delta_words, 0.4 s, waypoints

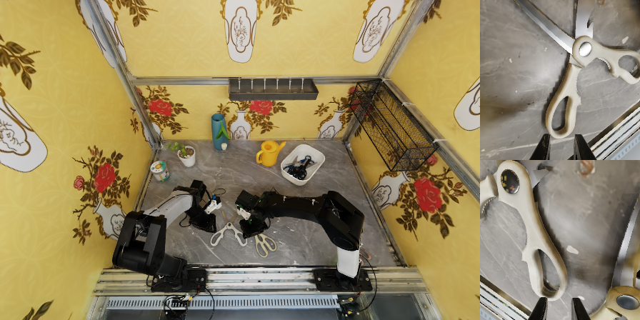R 23 852 287, -29 94 -20, 85 34 41, 19. L -127 833 305, 38 91 -18, 81 -42 -42, 19. Camera 888, -1 77 63, 100 1 0

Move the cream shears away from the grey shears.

R right 56 up 48 away 3 tipaway 1 ccw 2 tipleft 2 close 1 L right 34 up 39 near 12 tipnear 1 ccw 5 tipleft 1 close 1
